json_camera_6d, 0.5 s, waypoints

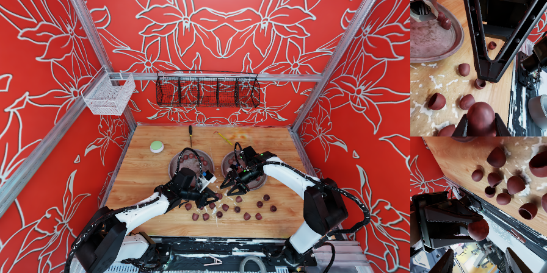R 93 240 741, -78 60 18, 62 69 38, 51. L 43 271 744, 88 27 38, 29 32 -90, 28. Camera 861, 1 -66 -75
{"right": {"position": [0.093, 0.240, 0.741], "rotation": [-0.105, -0.407, 0.908, 0.616, 0.690, 0.380], "gripper": 0.051}, "left": {"position": [0.043, 0.271, 0.744], "rotation": [0.365, -0.910, -0.199, 0.294, 0.315, -0.902], "gripper": 0.028}}

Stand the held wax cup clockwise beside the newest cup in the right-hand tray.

{"right": {"position": [0.089, 0.240, 0.737], "rotation": [-0.135, -0.411, 0.902, 0.589, 0.698, 0.406], "gripper": 0.052}, "left": {"position": [0.046, 0.271, 0.739], "rotation": [0.356, -0.900, -0.253, 0.231, 0.347, -0.909], "gripper": 0.023}}
